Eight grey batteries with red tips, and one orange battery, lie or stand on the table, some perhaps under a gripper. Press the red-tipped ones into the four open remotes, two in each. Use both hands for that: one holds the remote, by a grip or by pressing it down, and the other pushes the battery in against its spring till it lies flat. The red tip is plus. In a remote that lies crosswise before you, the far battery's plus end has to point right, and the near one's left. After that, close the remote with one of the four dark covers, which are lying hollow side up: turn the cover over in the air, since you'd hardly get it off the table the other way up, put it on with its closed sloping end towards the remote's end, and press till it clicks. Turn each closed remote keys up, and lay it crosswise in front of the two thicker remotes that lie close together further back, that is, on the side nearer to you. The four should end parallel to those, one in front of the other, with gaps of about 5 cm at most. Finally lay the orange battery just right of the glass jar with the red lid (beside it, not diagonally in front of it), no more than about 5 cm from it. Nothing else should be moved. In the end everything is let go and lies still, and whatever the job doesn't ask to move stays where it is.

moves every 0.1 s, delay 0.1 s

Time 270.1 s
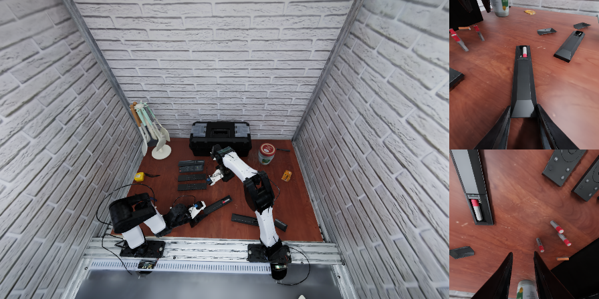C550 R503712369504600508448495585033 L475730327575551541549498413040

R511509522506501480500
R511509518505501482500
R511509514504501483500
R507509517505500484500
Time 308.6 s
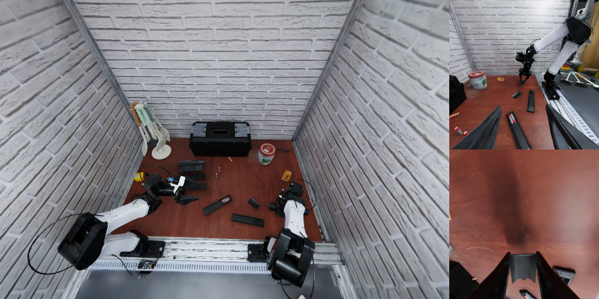C550 R576721332503596528478528407039 L472671331600501495495497400070

R484487546520478497490
R483485545520478497490
R481483544521478496490
R479481544521478496490
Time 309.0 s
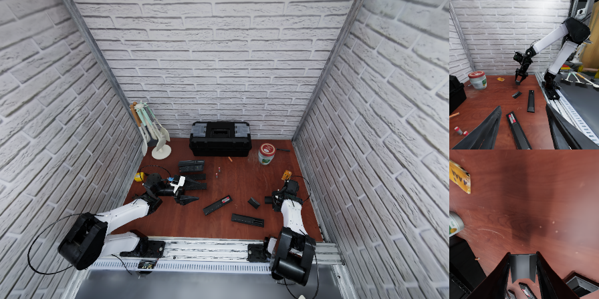C550 R571719342497590543497543410039 L472671331600501495495497400070

R477479542522477496490
R476477542522477496490
R474475539523477495490
R472473538523477495490
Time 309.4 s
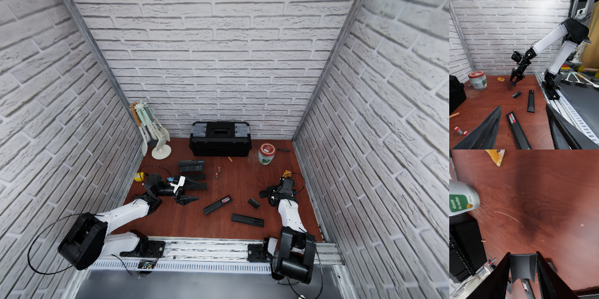C550 R563716352489582556516557420039 L472671331600501495495497400070

R471472536523477495490
R470470535524477496490
R468469532524477496490
R466468529525477496490
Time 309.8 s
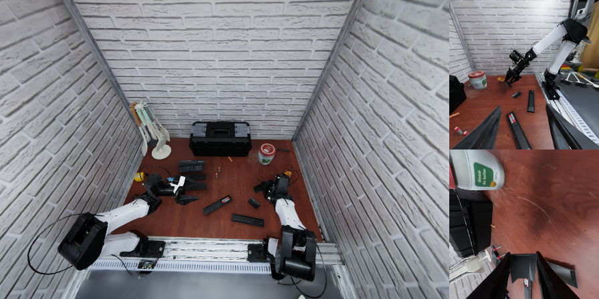C550 R555711359478572566533569436039 L472671331600501495495497400070

R465466526525477495490
R464465524526477495490
R463464522526477495490
R462463519527477496490
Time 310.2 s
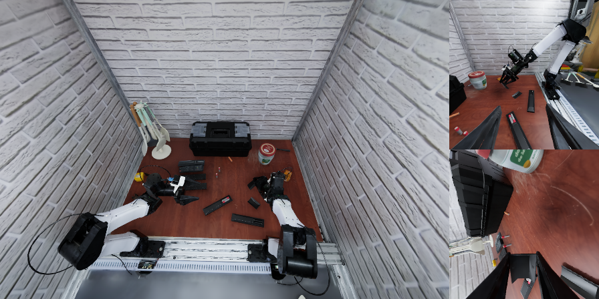C550 R544705364465560572547578458039 L472671331600501495495497400070

R462462516527477496490
R461461513527477496490
R461460510528477496490
R460460506528477496490
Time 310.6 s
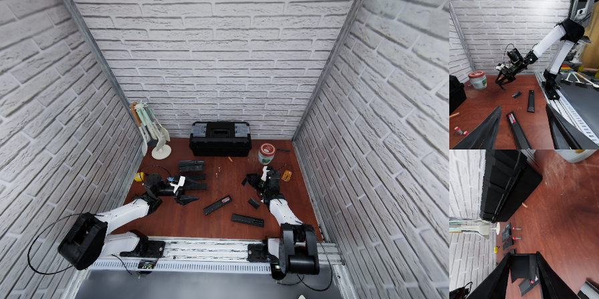C550 R534699366450547573555582484039 L472671331600501495495497400070

R460461502529478496490
R460460500529478497490
R461460497529478497490
R462460495530479497490
